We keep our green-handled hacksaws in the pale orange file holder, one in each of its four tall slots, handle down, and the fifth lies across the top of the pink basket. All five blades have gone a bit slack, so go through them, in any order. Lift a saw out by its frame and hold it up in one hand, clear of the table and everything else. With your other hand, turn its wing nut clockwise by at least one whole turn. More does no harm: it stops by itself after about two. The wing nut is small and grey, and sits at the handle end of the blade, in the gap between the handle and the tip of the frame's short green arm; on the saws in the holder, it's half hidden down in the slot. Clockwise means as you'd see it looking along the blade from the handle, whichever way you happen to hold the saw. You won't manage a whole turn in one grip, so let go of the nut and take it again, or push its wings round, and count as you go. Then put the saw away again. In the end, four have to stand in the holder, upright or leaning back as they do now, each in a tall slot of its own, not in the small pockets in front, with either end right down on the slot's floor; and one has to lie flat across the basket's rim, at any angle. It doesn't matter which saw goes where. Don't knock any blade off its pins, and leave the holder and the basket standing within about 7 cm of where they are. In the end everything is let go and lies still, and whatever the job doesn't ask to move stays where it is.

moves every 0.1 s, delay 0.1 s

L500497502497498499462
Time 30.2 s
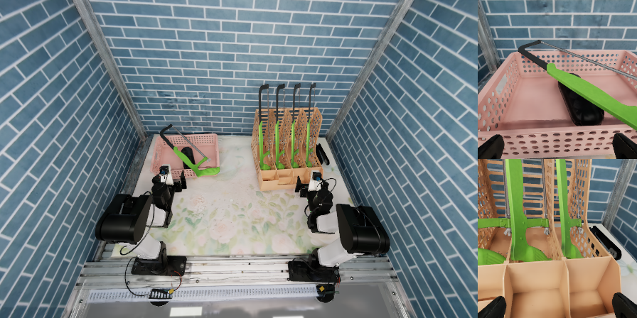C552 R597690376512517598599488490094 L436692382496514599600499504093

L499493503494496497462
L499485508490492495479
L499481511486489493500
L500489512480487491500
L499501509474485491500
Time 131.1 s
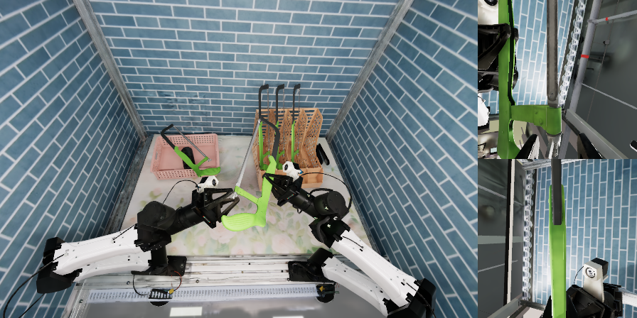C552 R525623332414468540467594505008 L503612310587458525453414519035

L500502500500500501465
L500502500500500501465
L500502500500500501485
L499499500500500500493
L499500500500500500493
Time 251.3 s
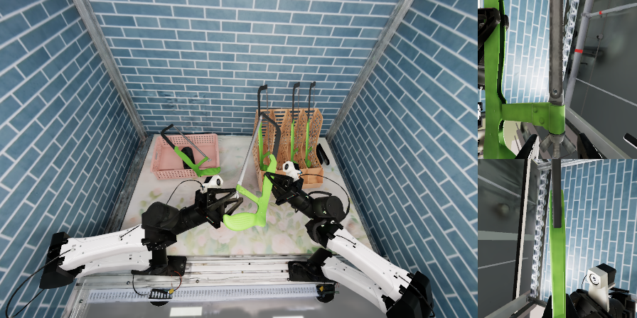C552 R526621332418458540459591511008 L505610309585452522449416519028

L500499500500500499479
L499499500500500499479
L499499500500500499479
R501497500498500494493 L500499500502500505490
R502494500496500488493 L500500500504500512490
R502490500494500480493 L502502500506500519490
R501492499492500475493 L503508500508500525490
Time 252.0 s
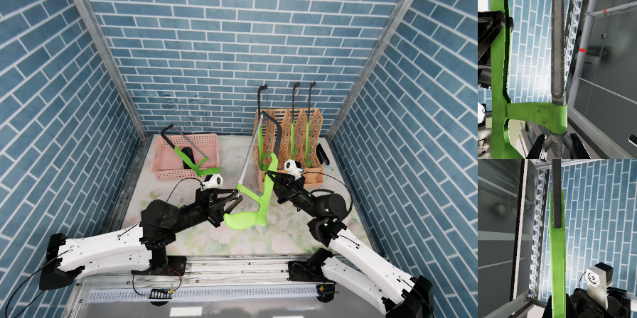C552 R527618332416464540465593511008 L506608309589458520455412516022

R500497500489500472493 L504513500508500528490
R500502500487500470493 L504518501507500531490
R499507501486499469493 L504522501507500532490
R498511501485499469493 L505525502507500533490
R498515501484499469493 L504528501507500534490
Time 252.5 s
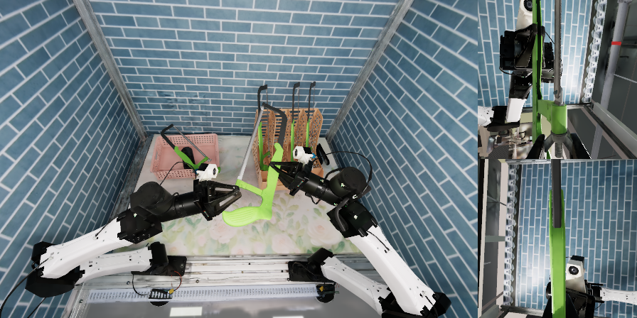C552 R527608332409493541495600505008 L506604308597482517481402504022

R498517500484500468493 L503528500508500534490
R499522500484500471493 L503529500507501531490
R500527501485501473493 L503531500505501528490
R501532501485502479493 L503533499503501523490
R501531500487502483493 L503529499502502517490
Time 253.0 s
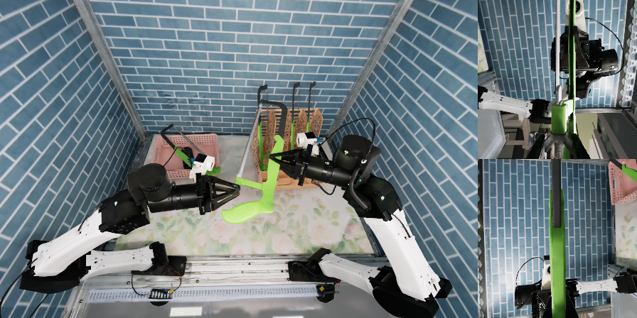C552 R527603333410519540519598498008 L506604309598506518507400496022

R501528499490502488493 L502523500501501512521
R501522499492501492493 L502515499501501507521
R501516498493501495493 L502508499501501504518
R500512496495499496493 L501505499
R499510495495498497493 L500503499
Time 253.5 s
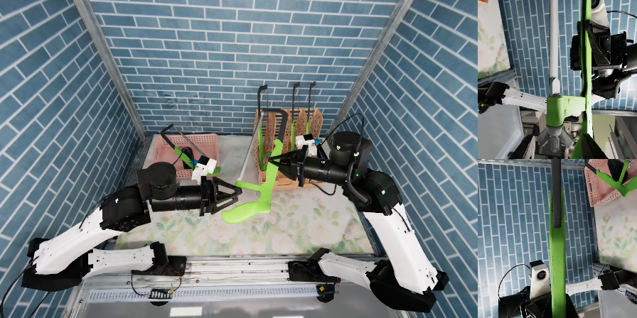C552 R528608334414531542530595490008 L507610309597517517519402495041

R499508495496498498493
R499508495499498505493 L497500498498500495512
R500508495503498511493 L494498498496500488512
R501509495505499518493 L490500498493500482513
R501502496508499523493 L485495497492500477507
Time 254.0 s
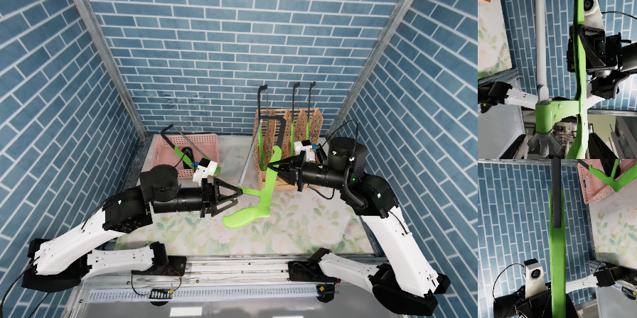C552 R528617332413531539528595487008 L506614308597515517516401497055

R500489500509499520493 L489487498494500480500
R499483502511499522493 L492485498494500479500
R498482502512499523493 L494485498493500478500
R499488501510500520493 L496496500493500483500
R500489500509500519493 L497493501493500482500
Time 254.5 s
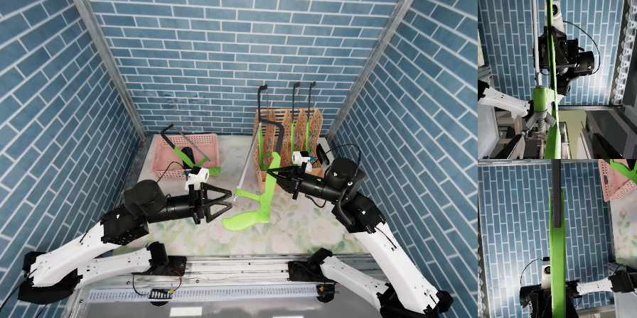C552 R528621332409510541507599492008 L501614307598495517494400504059

R501485500510500520493 L497488501494500480500
R502488500510501520493 L498490500494500480500
R502489499509501520493 L497490501494499480500
R502488499510501520493 L496488500494499480500
R503485498509501516493 L495488501495499484500
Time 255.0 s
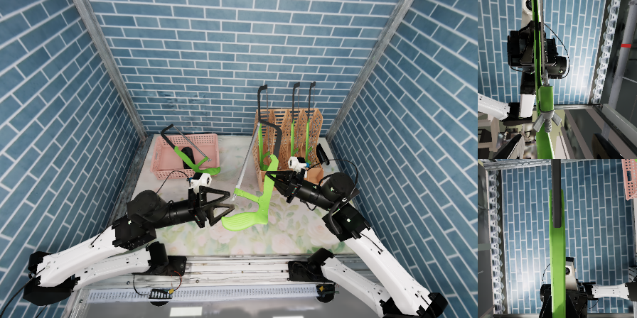C552 R527623333409492541490599498008 L501615307596479517477403509059

R504482498507502512493 L495488502496499488500
R506480498506502509493 L495489502497499491500
R506484499505502507493 L496493501498500494500
R505489500504502505493 L498498500498500496500
R505492500503502504493 L498500500498500497500
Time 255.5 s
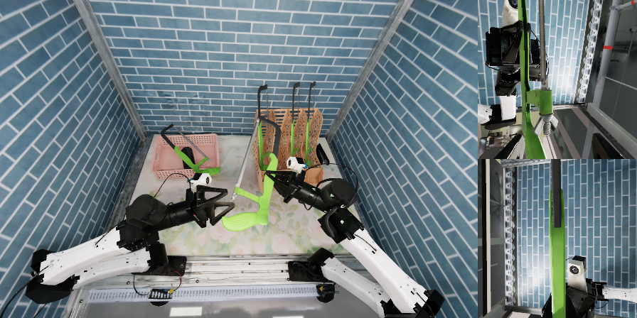C552 R527620332410484540483599502008 L500612308594471519469406511059

R504494500502502503493
R503498501501502502493
R501501502
R500504503
R500503503
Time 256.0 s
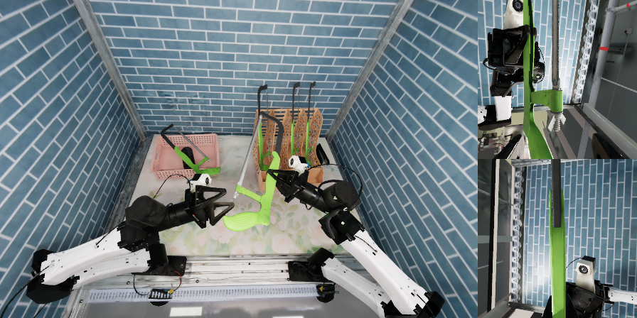C552 R528618332411479541479598505008 L500611308593469519466407512059

R500502502
hold
hold
hold
hold
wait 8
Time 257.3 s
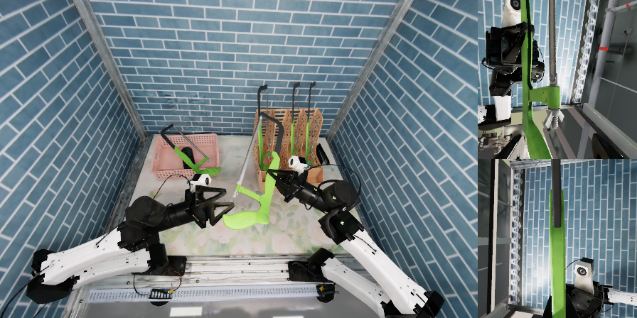C552 R527618332411480541480598504008 L500611308593469519466407512059

hold
hold
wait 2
R500502499502500506493 L504500501498500495491
R499505500504500512493 L508499502496499489491
R499507500505501515493 L513494503495499485490
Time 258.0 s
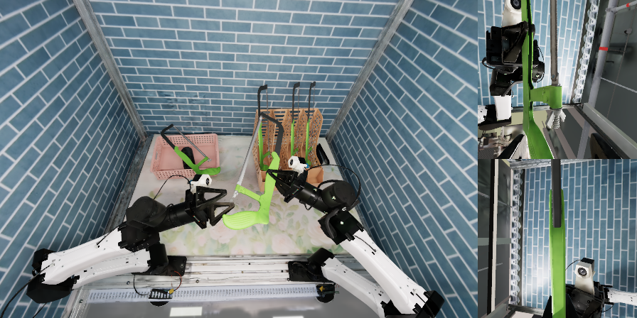C552 R527620333412478541477597505008 L501613307593468519465407513051

R499504499506501517493 L515485506495498483495
R502492498507501514493 L506479507496498484491
R505484497507501512493 L498477505498498487493
R507482496506501509493 L492481502499499490500
R506486495505501506493 L492484501500499492500
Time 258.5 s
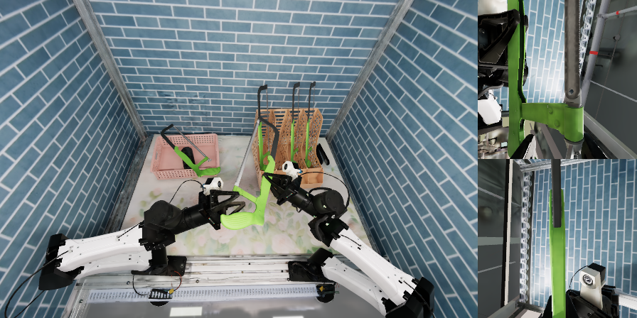C552 R526623333415467541467594507008 L507614309589461522457411517040

R504493497503501504493 L494488500499500494500
R503496498502501503493 L496491501499500495500
R503497498 L498494500499500497493
R502499499 L499497500500500498493
hold
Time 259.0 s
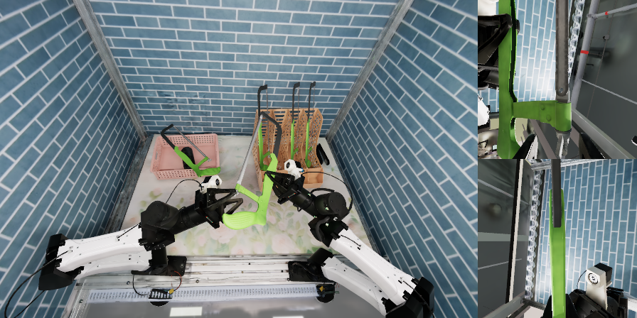C552 R527621333416463540464593510008 L505611309587456522452414517034

hold
hold
hold
L501502500500500501466
L501502500500500501466
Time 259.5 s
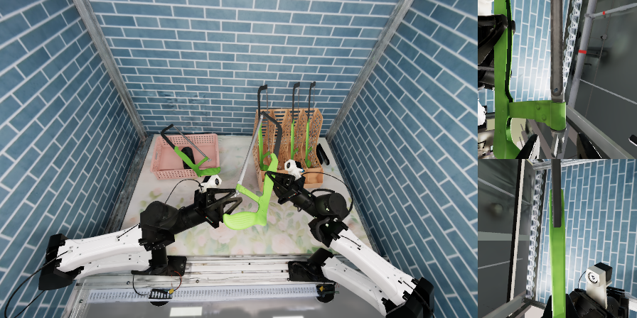C552 R527620333416463540464593510008 L505610309586455522451414517014

L501502500500500501486
hold
L501502500500500501495
L501502500500500501495
R500498500497500493493 L501502500502500507495
R501495500495500487493 L501502500504500514495
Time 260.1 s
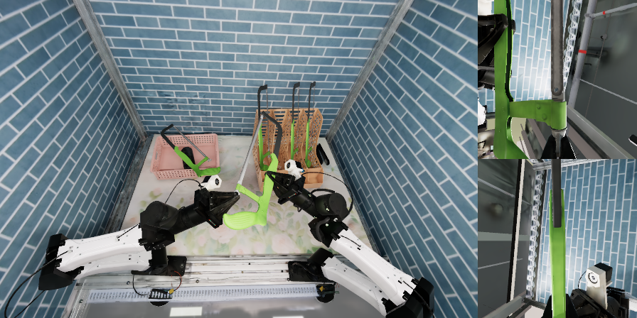C552 R527621333416463540464593510008 L505610309587455522451414517005

R501490499493499479493 L503504501506500522495
R500488499493498474493 L504506500509501527495
R499492499491498471493 L505511499510501531495
R498498499489497469493 L505517499510501533495
R497502499488497468493 L505521498510501534495
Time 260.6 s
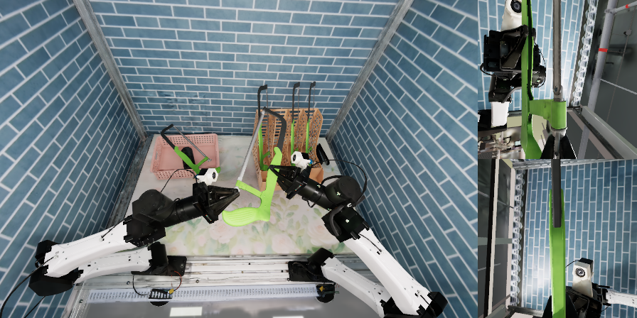C552 R528611332410487542487599504008 L505605309594474520471405510006

R498507499487497468493 L503522498510502534495
R497512499486498467493 L504527498510502536495
R497516500485498467493 L504530498510503538495
R497519501484499466493 L504533498509503538495
R497522501484500465493 L504536498509503539495
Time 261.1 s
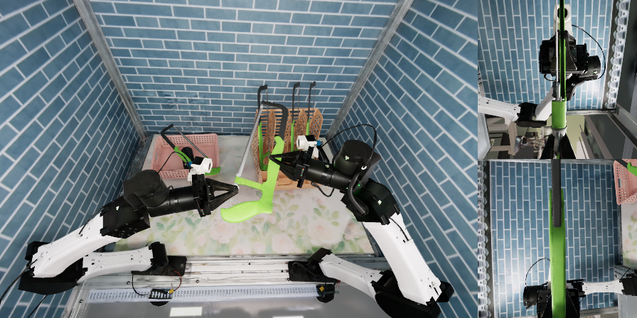C552 R527601332410518541518598497008 L505602309598501520501400498006

R498526500484500468493 L504538499508503536495
R499528499485500471493 L504538500507503533495
R500533500486500477493 L505537499504503526495
R501530499489500482493 L505531498503503520495
R501525498492499488493 L504523498502503514537
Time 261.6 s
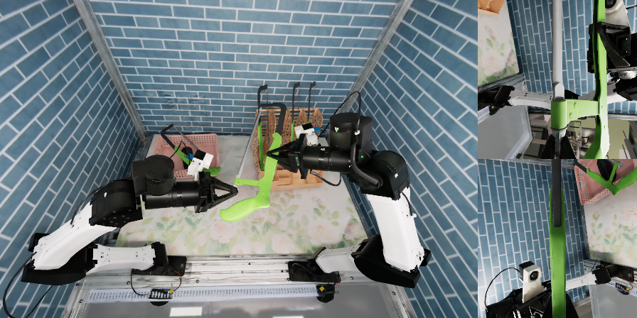C552 R526602333419543539542590487008 L505606309594526521528404492006

R500519498494499492493 L502516498502503510537
R499512498496498495493 L500507499502502505526
R498506496497497498493 L498499499502501502500
R497503496498496499493 L497493498
R496501496499497500493 L498493499
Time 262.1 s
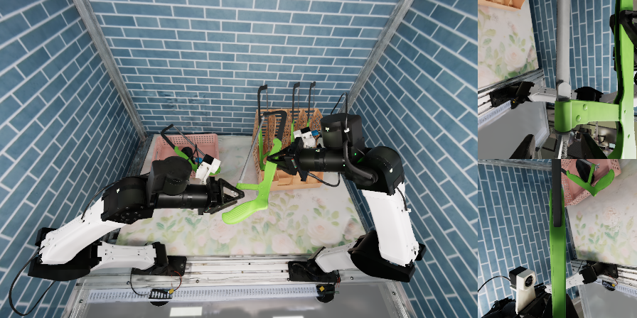C552 R527608334424553538550585481008 L508613309591537519540409490041

R497499496499497501493 L495495499501500499511
R498498496 L492497499500500499511
R499498498 L490496498500500499506
L490495498500500499508
L491495499500500500508
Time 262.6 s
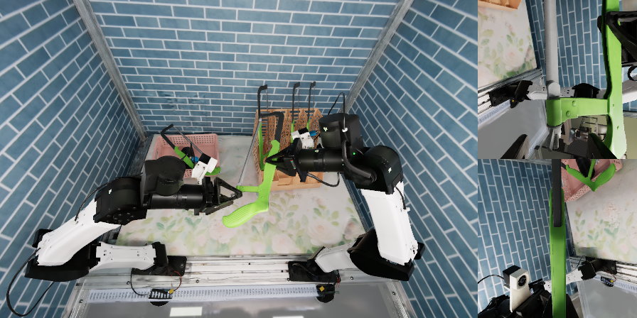C552 R527607333423553535550585482008 L505611307591536519538408489054

L492496500499500500505
L492497500
L492499500
L495499500
L497499501
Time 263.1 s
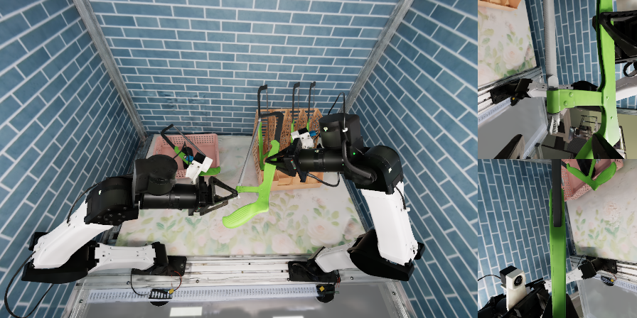C552 R526607332422553535550585482008 L502610307591536518538408489059

hold
hold
L500500502
L500500502
hold
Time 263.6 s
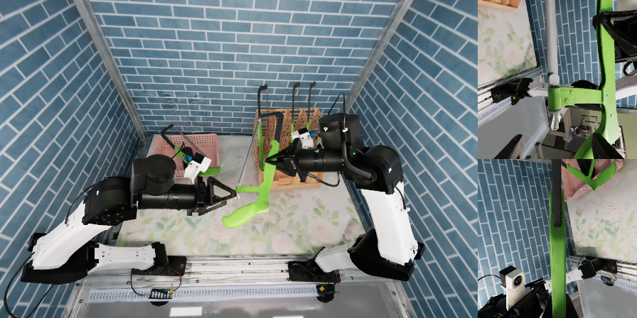C552 R526607332422553535550585482008 L502610307591536518539408489059

hold
hold
hold
R504506508503501496493 L499499504500499498500
R508512515506502493493 L497499508500498495500
R513520526511504487493 L495499510500498492500
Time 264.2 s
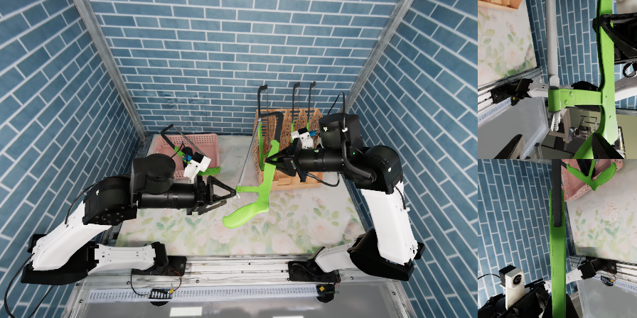C552 R527608333423553535551585484008 L501610308591535520538408490059

R517528534513506482493 L495500509500499490500
R515521528512505485493 L499498505500500491500
R518515531514505484493 L501497504499501490500
R519513535516505482493 L501496504499501489500
R515511530513505485493 L502499505498500491500
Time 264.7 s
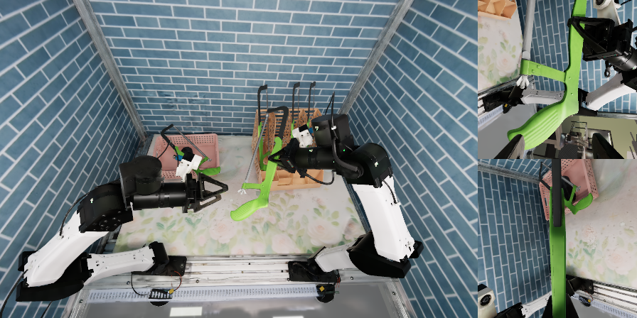C552 R533615343436562546565575490008 L497610312594525523528404491059

R517514535512506482493 L503499503498500490500
R519516539512506480493 L502498502498500488500
R524516545513508477493 L501500504498499487500
R527513548514509475493 L500498505498499486500
R528510548515509473493 L502497504498499485500
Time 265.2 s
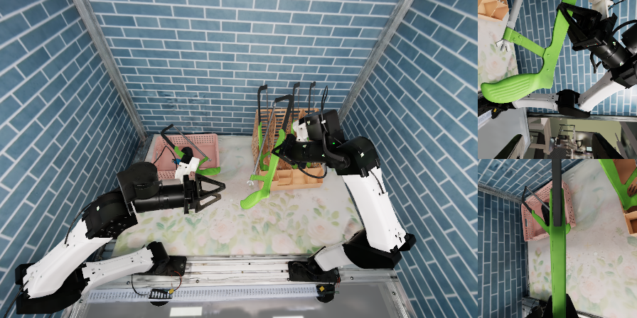C552 R539621356454569556580559494008 L496613313596516525518402494059

R529506547515508473493 L502497503498499484500
R531503546516508473493 L503496502498499484500
R532501545516508473493 L502495504498498484500
R533501544516509473493 L502494505498498483500
R533502544516509472493 L502495505499497483500
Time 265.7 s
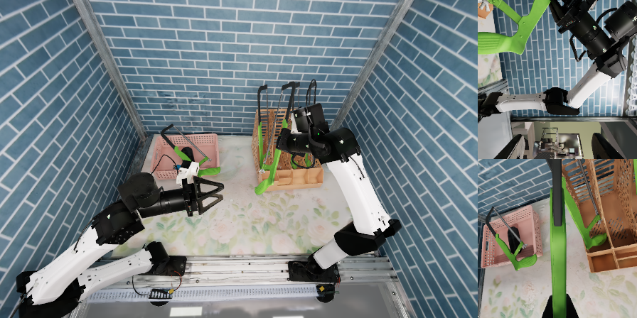C552 R547625372478570568594534495008 L496615314597502526503400497059

R533504545516509472493 L502495506499497483500
R534507546515509471493 L501494506499496483500
R534507546515510471493 L501493506499496483500
R534505546516510471493 L501494506499496483500
R534502546516510471493 L500494506500496483500
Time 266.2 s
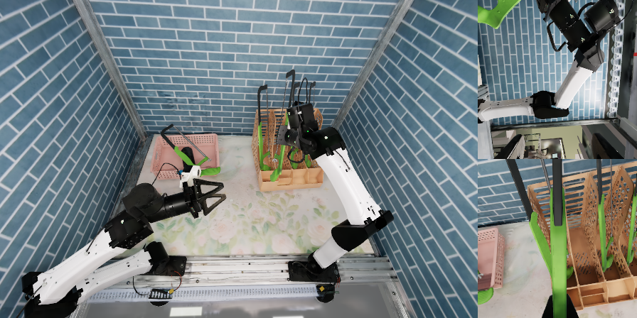C552 R555630387502562578600505493008 L497618316595487529487401499059

R534499546517510471493 L499494506500496483500
R529502546516510475493 L498492505500496484500
R524506545514509480493 L497491504500497484500
R519509542512509484493 L497491504500497485500
R515514539510508489493 L496494503499498486500
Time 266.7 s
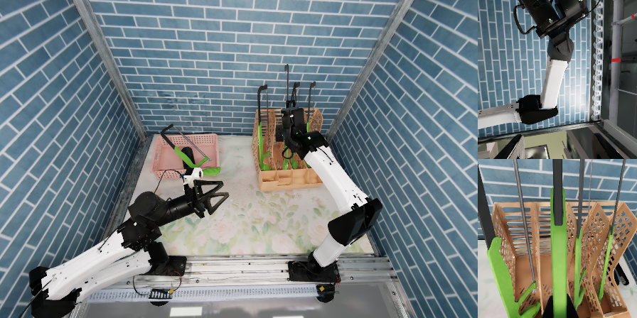C552 R562636404520549585597480489008 L497619319591474533473404499059

R512518535508507492493 L496495502499498487500
R510521532507506494493 L496496502499498488500
R510513522506506496493 L497496501499499490500
R510517518506506497493 L496497502498499491500
R509521515506507497493 L496499502498499490500
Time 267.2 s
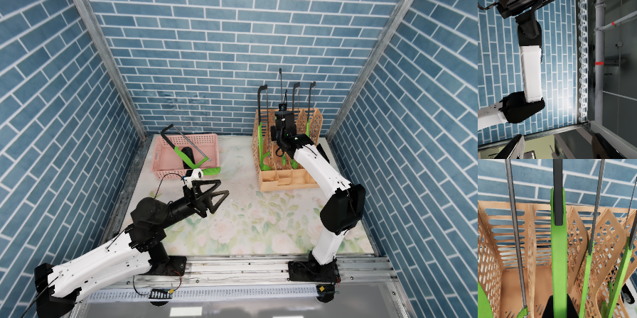C552 R562647415523545586596475487008 L495618320587464535462407498059

R509528517506507497493 L496502502497499490500
R509523513504507497493 L497503502497499492500
R510525511504509495493 L496501501497499491500
R510520508505511494493 L495502501496499491500
R511518507507513494493 L495504501496500491500
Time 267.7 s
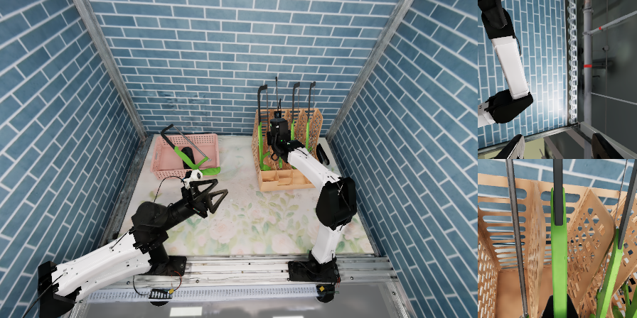C552 R561659420526544586595473485008 L494619320582457537454411499059

R511514505506512494493 L495504501496500492500
R509512502505513493493 L493502499496500491500
R508511500504513493493 L491503498495500491500
R508514499503514492493 L491504498495500491500
R508515498502513492493 L491503498495500491500
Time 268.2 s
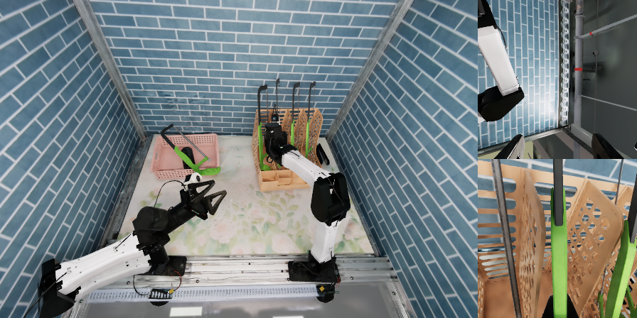C552 R561664423536538585592470475008 L492621320579452539447415502059

R510514497500511494493 L494502499496500494500
R511515496499511494493 L494502499496501495500
R511516496498511493493 L494503498496501495500
R510518496498511492493 L494505498496501495500
R509518496497511492493 L494507498495500495500
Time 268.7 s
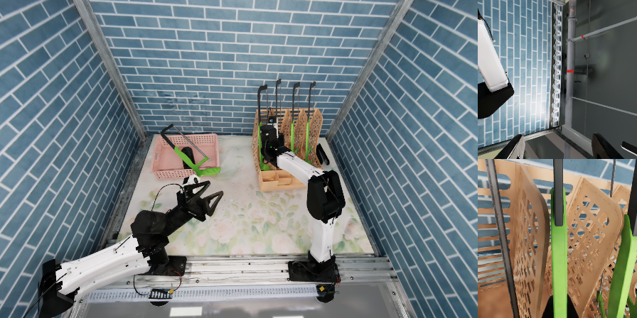C552 R561666423543533584589468467008 L489621320576448540442419504059

R508516496497510493493 L496506499496501496500
R509514495496508494493 L497504499497501497500
R508513495496506495493 L499504500497500498500
R507512495496505496493 L499504500
R507512495496504496493 L499504500
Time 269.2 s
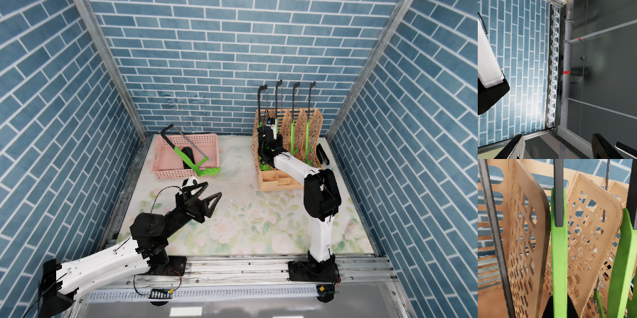C552 R561667423548531582586466463008 L488621320574447541440420506059

R507511495496504496521 L500505500
R506510495496504496521 L500504500
R505509495496503497516 L500503500
R503510496496502497500
R502511497495501498500
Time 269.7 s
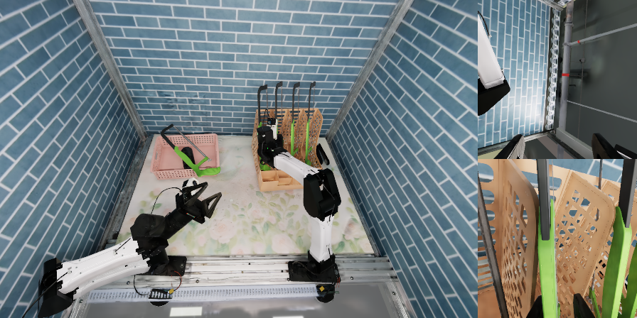C552 R563667422552530580584464459027 L488622320573447543439421507059

R500510498496500499500
R499507498497499499500
R499503499
hold
hold
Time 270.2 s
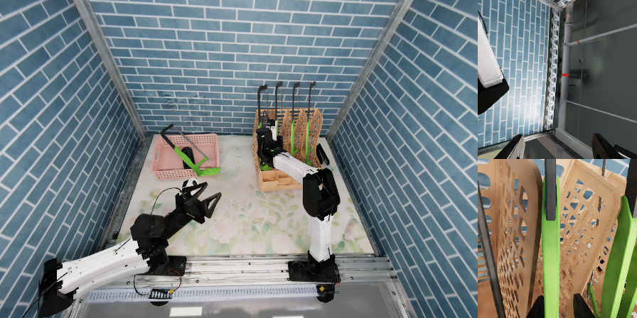C552 R563670422553532579583461460027 L488622320573447543439421507059

R494498491500499500506
R489495483500499500506
R481490472
R477480464
R481471465503502502500
R480467468504503502500
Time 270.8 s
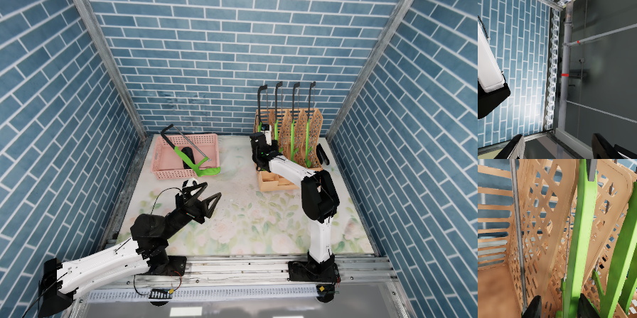C552 R556671415550534579584459464033 L488622320573447543439421507059

R479470471504504501500
R477472474503505500500
R475478481504505500500
R478487489504505499500
R482501494502506498500
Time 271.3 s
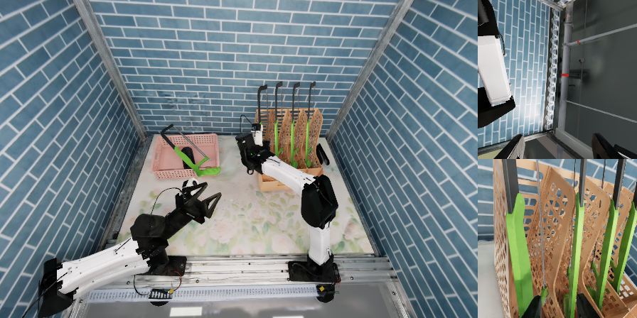C552 R542660406550531581585464461033 L488622320573447543439421507059

R485511497500505496500
R490509497500504496500
R494504498501504497500
R496500500502504499500
R496500502502503499500
